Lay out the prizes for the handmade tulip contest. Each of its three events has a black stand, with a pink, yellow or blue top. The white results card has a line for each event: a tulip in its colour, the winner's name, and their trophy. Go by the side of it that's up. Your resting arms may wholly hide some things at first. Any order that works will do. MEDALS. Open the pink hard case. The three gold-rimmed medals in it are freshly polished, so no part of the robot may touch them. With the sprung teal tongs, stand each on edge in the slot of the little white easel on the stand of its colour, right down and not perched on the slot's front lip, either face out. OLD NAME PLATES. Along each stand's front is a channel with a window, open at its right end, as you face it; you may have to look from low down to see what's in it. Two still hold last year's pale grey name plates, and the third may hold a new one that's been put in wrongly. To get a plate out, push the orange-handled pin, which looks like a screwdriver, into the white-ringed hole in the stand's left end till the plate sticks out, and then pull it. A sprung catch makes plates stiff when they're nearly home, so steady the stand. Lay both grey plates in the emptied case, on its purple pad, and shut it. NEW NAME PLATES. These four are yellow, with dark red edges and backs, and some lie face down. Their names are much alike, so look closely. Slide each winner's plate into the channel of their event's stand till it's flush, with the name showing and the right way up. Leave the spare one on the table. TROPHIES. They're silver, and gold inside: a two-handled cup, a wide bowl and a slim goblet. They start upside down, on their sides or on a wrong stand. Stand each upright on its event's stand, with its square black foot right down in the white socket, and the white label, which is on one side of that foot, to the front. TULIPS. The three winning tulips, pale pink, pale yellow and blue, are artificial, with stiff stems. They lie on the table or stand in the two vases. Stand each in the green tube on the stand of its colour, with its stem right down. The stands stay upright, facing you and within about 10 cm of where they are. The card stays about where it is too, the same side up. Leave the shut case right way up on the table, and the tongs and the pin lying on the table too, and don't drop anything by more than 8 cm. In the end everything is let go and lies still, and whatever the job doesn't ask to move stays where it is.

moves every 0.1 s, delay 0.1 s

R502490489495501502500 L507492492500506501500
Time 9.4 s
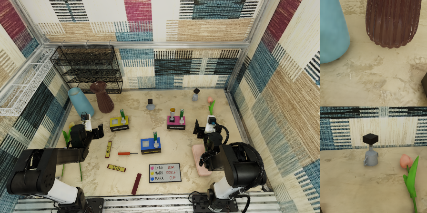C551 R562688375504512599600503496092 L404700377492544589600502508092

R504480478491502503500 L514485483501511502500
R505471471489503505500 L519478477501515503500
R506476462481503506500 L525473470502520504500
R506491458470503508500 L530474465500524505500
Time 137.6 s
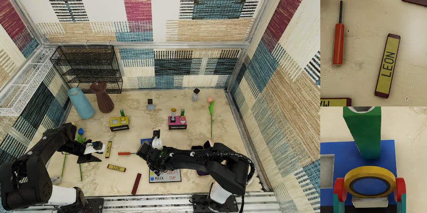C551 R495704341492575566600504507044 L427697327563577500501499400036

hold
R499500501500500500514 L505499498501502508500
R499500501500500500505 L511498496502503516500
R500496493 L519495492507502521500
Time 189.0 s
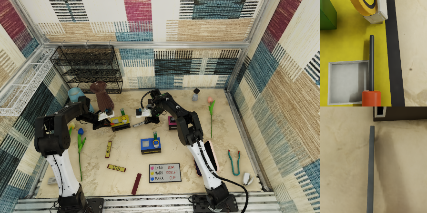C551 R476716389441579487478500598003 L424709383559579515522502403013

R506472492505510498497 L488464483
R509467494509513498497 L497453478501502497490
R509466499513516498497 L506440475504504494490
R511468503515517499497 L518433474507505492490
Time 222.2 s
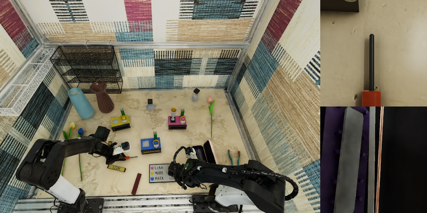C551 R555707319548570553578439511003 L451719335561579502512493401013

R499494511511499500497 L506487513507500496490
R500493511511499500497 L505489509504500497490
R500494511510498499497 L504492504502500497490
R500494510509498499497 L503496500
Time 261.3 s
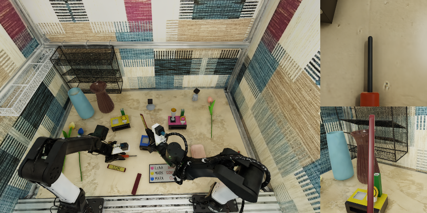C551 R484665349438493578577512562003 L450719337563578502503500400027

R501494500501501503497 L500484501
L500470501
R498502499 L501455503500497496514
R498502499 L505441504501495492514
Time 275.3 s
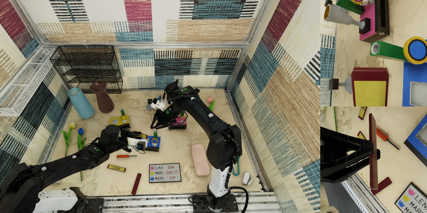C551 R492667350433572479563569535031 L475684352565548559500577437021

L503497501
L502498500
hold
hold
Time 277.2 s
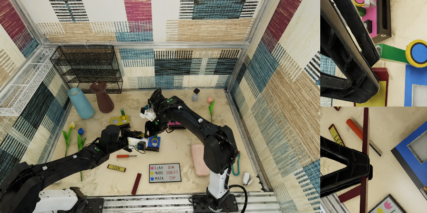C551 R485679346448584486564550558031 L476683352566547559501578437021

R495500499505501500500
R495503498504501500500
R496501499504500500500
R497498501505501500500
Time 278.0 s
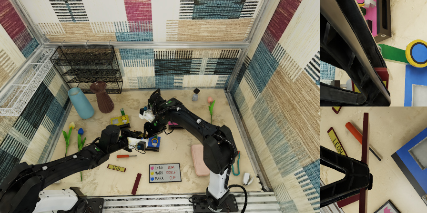C551 R483681346447584487564549559031 L476683352566547559501578437021

R500495499504500500468
R500495500503501500488
R502496503503501500500
R502497504
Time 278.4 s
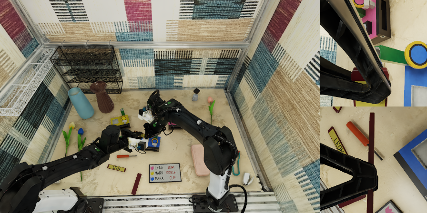C551 R482680345448584488564548559003 L477683351566547559501578437021

R501497504
R501498503
R500498503
R500498502
R499498502 L499502499
R499499502 L499502499
R499499501 L499502499
R499499501 L500502499
L500502499
L499502499
L499502500
L499502500
L500503499
L500502499
L500502499499500500519
L499503500499500500519
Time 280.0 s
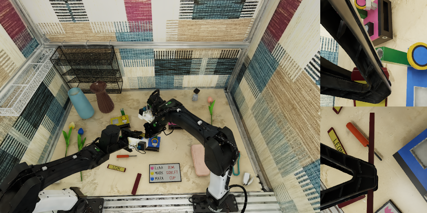C551 R483680345448584489564548560003 L477682352566546559501578438021

L500503499499500500517
R501502496
R501502496497500499497
R501502496497500499497
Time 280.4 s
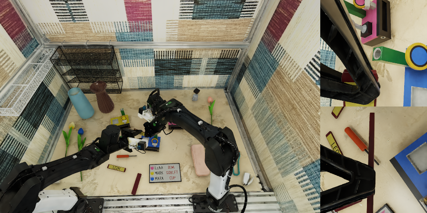C551 R482679347447584492564546562003 L477683351566547559502577436039

R501502496497500499497 L495497496
R501502496497500499497 L490494492
R501502496497500499497 L485491487
R501502497497500499497 L482490486
R516503493499498501497 L486498491496500501500
R529504489502495502497 L491507496491499501500
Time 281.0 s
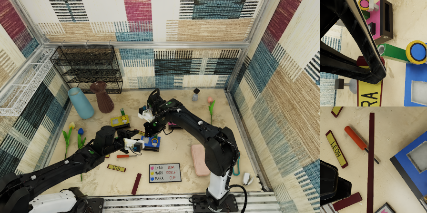C551 R483679346447585491564546562003 L473678348567545559503578437039

R540505485505492503497 L495514499487499500500
R532499490507492505497 L498510500488498499500
R529500491509490506497 L499505503488498497500
R530505491510488507497 L499502505488497497500
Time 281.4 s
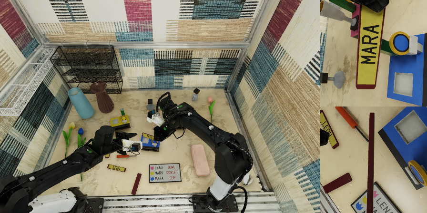C551 R495681342447584492560545566003 L471683346566553553503569428039

R536510489510487506497 L498503506487497496500
R528507492509489506497 L499502504490498497500
R525508493511487507497 L499505503489498497461
R527512492512486507497 L499507504487498497461
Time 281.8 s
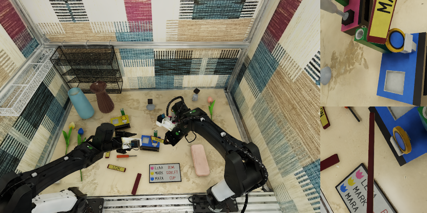C551 R507684339444583494553541574003 L470685347566558548506560420016

R534516491513485507497 L498509506485497496485
R522511494511488506497 L498505505489497497500
R519513497513486507497 L498508503488498496500
R519519498516484508497 L498512504486498496500
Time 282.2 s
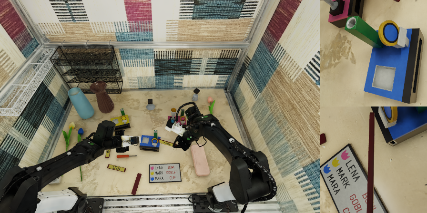C551 R517688337442581496546536581003 L468689348566562543510550414000

R520521497514485507497 L498513506486497496500
R518526501517484507497 L498518505484497496500
R513529505521482508497 L498521504482497495500
R508524504517485507497 L498516504486498495500
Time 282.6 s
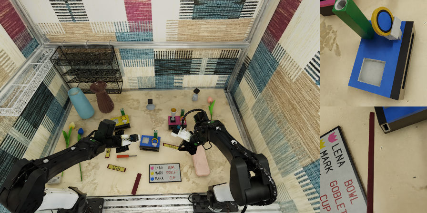C551 R524696336439579500534527590003 L467695348566567535514535407000

R503528509518486507497 L498523504484497495500
R497532515519485507497 L500528503483497494500
R497528511514489506497 L501522504487498495500
R495521510511491505497 L501522505488498495500
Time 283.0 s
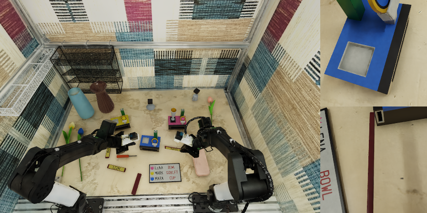C551 R527705338435576504521513597003 L465705348566571525519516403000

R493512509510493505497 L503517507491498494500
R493512507508494504497 L503521508491498495500
R494513502504495503497 L502518507492499495500
R494516500502497503497 L504507508497500496500
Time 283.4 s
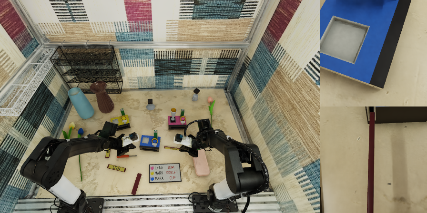C551 R526709341434574508515502599003 L464714347567572517522502403000

R495517499501498503497 L504498509500500496500
R495518496499498503497 L505494509502500497500
R495516497499498503497 L504495507502500497500
R494512497499498503497 L503496506
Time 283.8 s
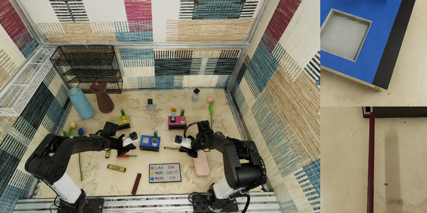C551 R526713343433574510514500599003 L465715348568571515523499403000

R492510496499498503497 L503497506
R490509495498498502497 L502498505
R488510494497498502497 L501499504
R490510493496499502497
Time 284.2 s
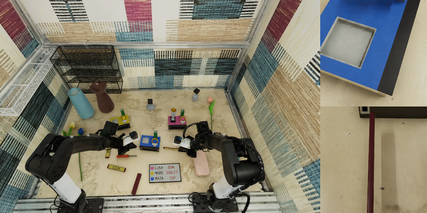C551 R525714344433573511513497599003 L465715349570570516523500403000

R494509493496500502497
R496508493496500502497
R497507493496500502497
R497507493496500501497
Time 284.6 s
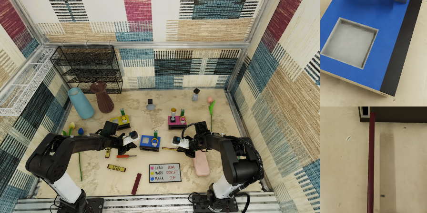C551 R523715344432573511513497599003 L465715350570570516523500403000

R497507492495500501497
R497506492496500501497
R497503495497500501497
R498500498
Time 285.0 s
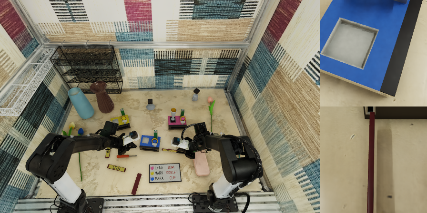C551 R523717342432573508513501599003 L465715350570570516523500403000

hold
hold
hold
R498500501 L503500499
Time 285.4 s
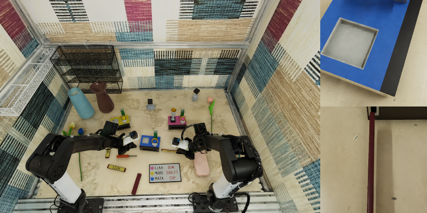C551 R522717342432573508513502599003 L465715350570570516523500403000

R497500501 L506500499500501501500
R497500502 L508500499
R497500503500500500497 L509500499
R497499503 L510501498
R497499503 L508502498
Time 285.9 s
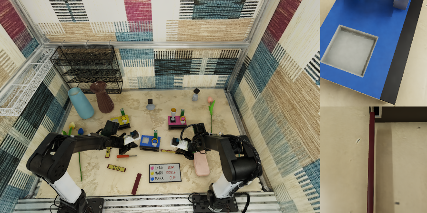C551 R521717341432573507512503599003 L467714350570569516522500402000

R496498505500501500497 L504502500
R495497506 L501502502
R496497506 L500502502
R498497507 L500502502
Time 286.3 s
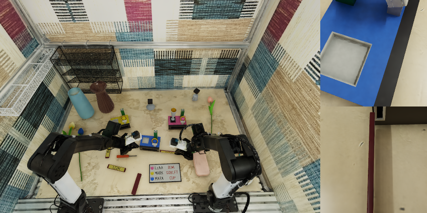C551 R520718340431573505513505599003 L469714349571569515521499402000

R500497507 L500502501
R500497507
R500497507
R500497507
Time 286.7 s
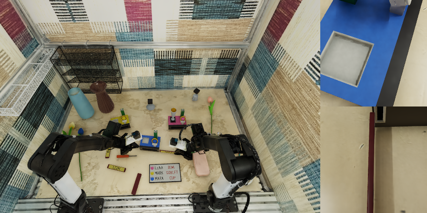C551 R520718341431573505513505599003 L469714350570570516522500403000

R500498506
R501499504
R501500502
hold
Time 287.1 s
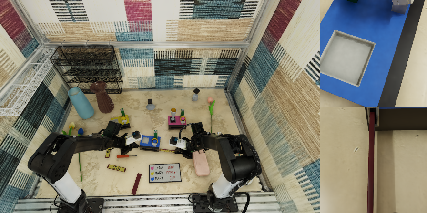C551 R520717342431572507513503599003 L469715350569570516523500403000

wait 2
R499501501500500499509
R497501501
R495501501
R494502500
R494502501
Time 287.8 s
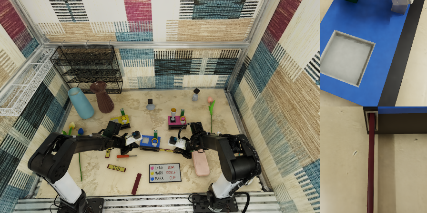C551 R519717342431572507513503599004 L469715350569570516523500403000

R494502501
R494501501
R494501501
R496501501
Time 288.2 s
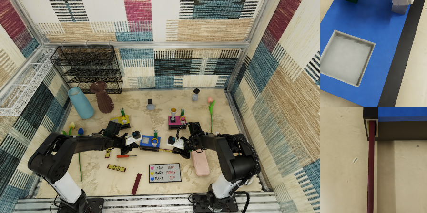C551 R516717342431572506513503599004 L469715350569570516523500403000

R498501501
hold
hold
hold
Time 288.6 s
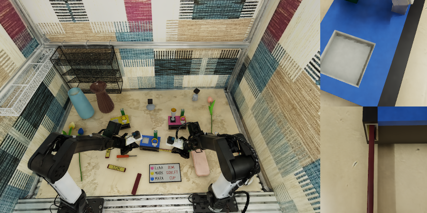C551 R516717343431572506513503599004 L469715350569570516523500403000

hold
R494500501502499500500
R488498502503498500500
R482497503
R480498503
R479498504
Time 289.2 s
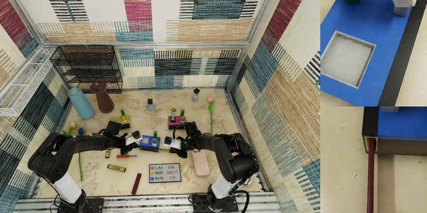C551 R512717343432573506511501599004 L469715350569570516523500403000

R479498504
R480499504
R481499503
R483500503
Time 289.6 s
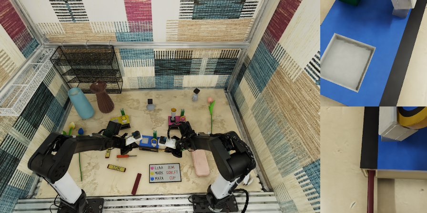C551 R506717344432573507511501599004 L469715350569571516523500403000

R484500503
R489500503
R494500502
R498500502
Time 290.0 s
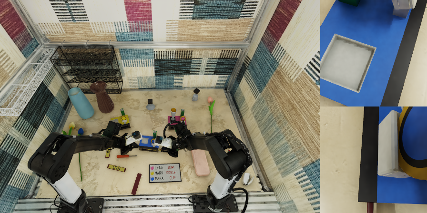C551 R501717344432573506511501599004 L469715350569571516523500403000

hold
R500500502501501500514
R500500502501501500511
R500500501501501500505
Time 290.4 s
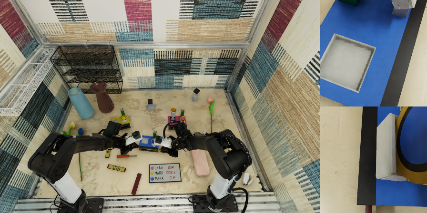C551 R501717344432573507511501599012 L469715350569571516523500403000

hold
hold
R501501498
R511500498
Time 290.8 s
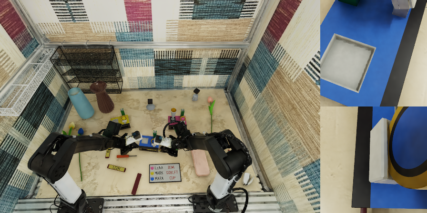C551 R501716345432572508512500599015 L469715350569571516523500403000

R520498497
R523498496
R523495494
R518493492500497502500
R515493491500497503500
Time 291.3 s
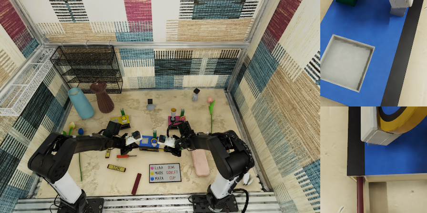C551 R507717346433574510514500599015 L469715349569570516523500403000

R512494491499497503500
R507495491499497503500
R503495492498497503500
R502495492498498503500
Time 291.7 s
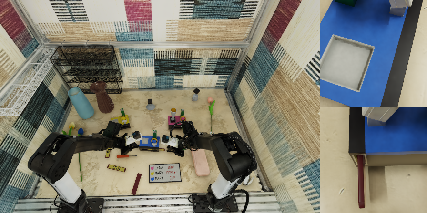C551 R510717346433573510513499599015 L469715349569570516523500403000

R502495493498498502500
R502495493499498502495
R502495494499498502495
R501495495499499502495
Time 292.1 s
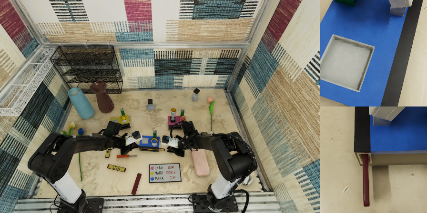C551 R510716345432573509512500599011 L469715349569570516523500403000

R500497496499499502495
R500499496499500501495
R500500498499500500495
hold
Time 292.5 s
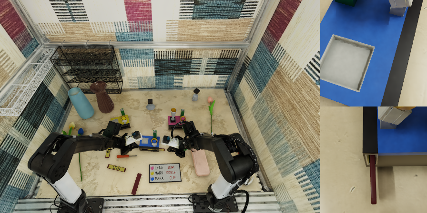C551 R510715343431572507511501599000 L469715349569570516523500403000

hold
R500499502
R497499502501500500509
R494500502
R493500502
R491500503
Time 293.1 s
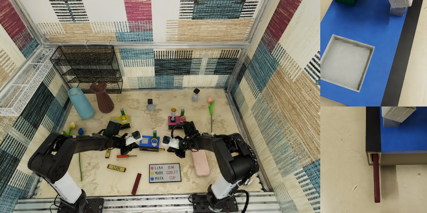C551 R510715343431572507511501599000 L469715349569570516523500403000

R489501504
R491501504
R494502505
R496502506
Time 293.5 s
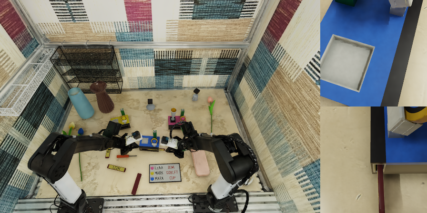C551 R508715343430571506511502599000 L469715349569570516523500403000

R497502506
R497503505
R497503505
R498503505
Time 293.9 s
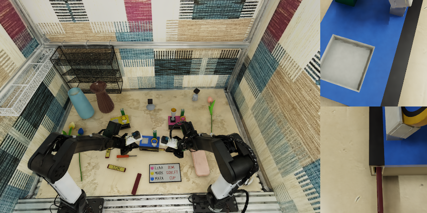C551 R508715343430571507511501599000 L469715349569570516523500403000

R499503505
R500502504
R500500503
R499499502
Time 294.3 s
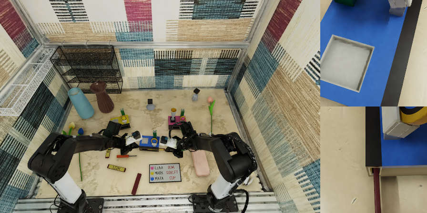C551 R507716344431572508512501599000 L469715349569570516523500403000

hold
hold
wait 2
R502500501499498500490 L500499499
R503499503499496500500 L500499497
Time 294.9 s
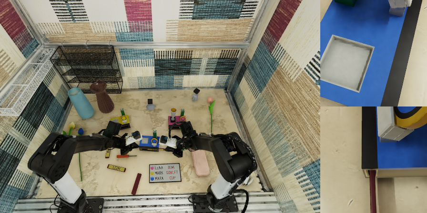C551 R507715344431572508512500599000 L469715349569570516523500403000

R503500502499496500500 L500499497
R503501497498496501500 L500500497
R504502493497497501500
R503501494497498501500
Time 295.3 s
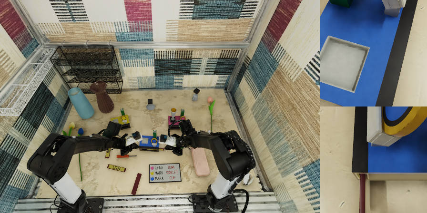C551 R507715346432573507509498600000 L469714349569570516522500402000

R498500494497498501500
R494500494497499502500
R489499496
R486499497
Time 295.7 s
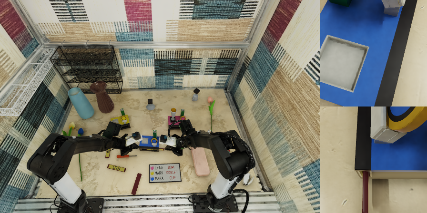C551 R507716346432573506509500600000 L469715348569570516522500402000

R483498498
R483498501
R486498502 L502500500
R488499503 L503500500
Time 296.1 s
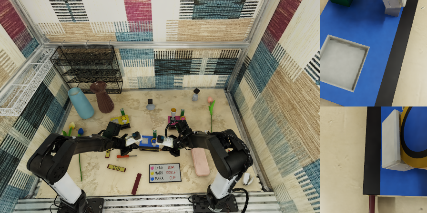C551 R502715344431572504507502600000 L469715349569570516523500403000

R489499503 L505500500
R487498504 L507499500
R486498504 L507499499
R487498505 L506498500
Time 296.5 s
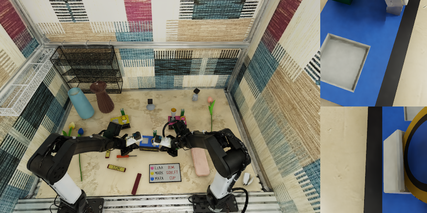C551 R500716344431572503508503600000 L469715348568571517524500403000

R490498504 L505498500
R491496504503499502500 L505498500
R491495504504499502500 L506498500
R491495504504499502500 L506498500500502498500
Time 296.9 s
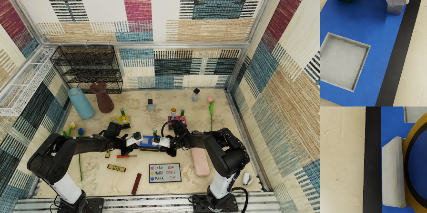C551 R499717344432573504509504600000 L469715349568572517524500403000

R491495504503499502500 L505498500500502498500
R491495504503499503500 L505498500500502498500
R498494504503499503500 L502498500
R503494504503498503500 L499498501
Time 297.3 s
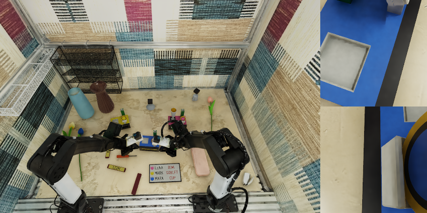C551 R499717344433574504509503599000 L469715349568572517524500403000

R507495504503498503500 L497498501
R508495504503499503500 L497498501
R509495502502499503500 L495498501
R512496500 L494498501
R514496498 L493499501
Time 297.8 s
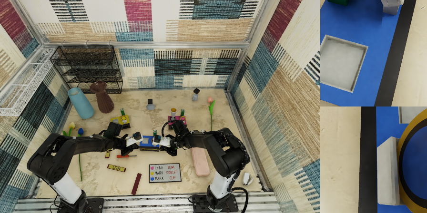C551 R500716346432573505508501600000 L470715348569571516523500403000

R516498496 L491500502
R517499494 L489500502
R516499492 L489501502
R514500490 L490502502
